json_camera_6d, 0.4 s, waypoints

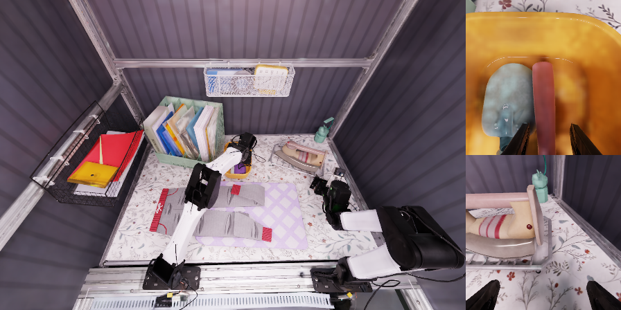R 438 117 809, 31 -46 83, 94 30 -18, 87. L 47 19 970, 3 13 99, 100 6 -3, 40. Camera 798, 0 -63 -78
{"right": {"position": [0.438, 0.117, 0.809], "rotation": [0.163, -0.837, -0.523, 0.938, 0.296, -0.182], "gripper": 0.087}, "left": {"position": [0.047, 0.019, 0.970], "rotation": [0.060, -0.991, 0.123, 0.998, 0.056, -0.034], "gripper": 0.040}}

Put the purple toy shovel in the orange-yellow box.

{"right": {"position": [0.438, 0.117, 0.809], "rotation": [0.163, -0.836, -0.523, 0.938, 0.296, -0.182], "gripper": 0.087}, "left": {"position": [0.048, 0.017, 0.971], "rotation": [0.059, -0.991, 0.118, 0.998, 0.054, -0.042], "gripper": 0.041}}
